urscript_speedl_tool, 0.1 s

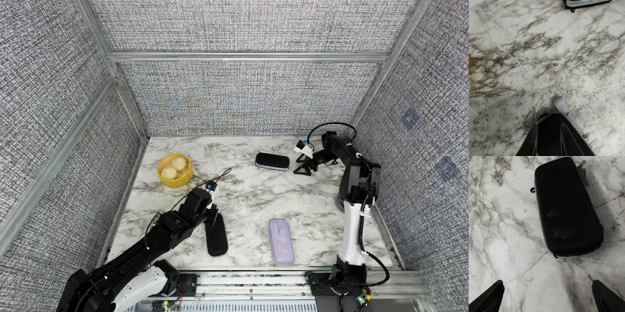R 307 820 612, -71 70 10, 36 23 90, 91. L -88 755 371, 30 71 64, 91 0 -42, 22. Camera 887, 0 77 64, 100 0 0

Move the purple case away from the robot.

speedl(in_tool([-0.057, -0.201, 0.016, -0.19, -0.60, 0.96]), a=5) # right
rq_move(0) # right
speedl(in_tool([0.000, 0.000, 0.000, 0.00, 0.00, 0.00]), a=5) # left
rq_move(192) # left
